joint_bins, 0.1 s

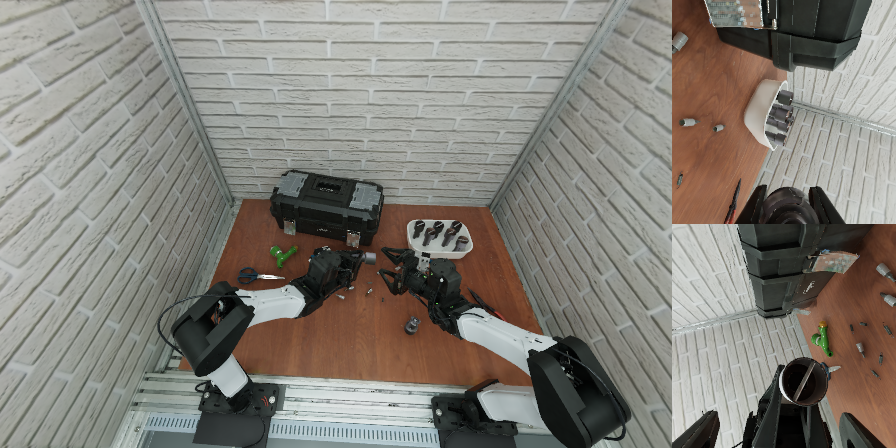R joints 26 78 32 33 -21 97, 337 -75 193, 66 72 -22, -31 -1 -95, 79. L joints -41 95 46 31 -3 -100, 367 -1 166, 75 -58 -31, 35 -5 94, 24. Camera -93 37 870, 64 5 -77, 6 -100 -1

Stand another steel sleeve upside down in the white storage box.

128 128 128 128 128 128 218 128 128 128 127 127 129 0
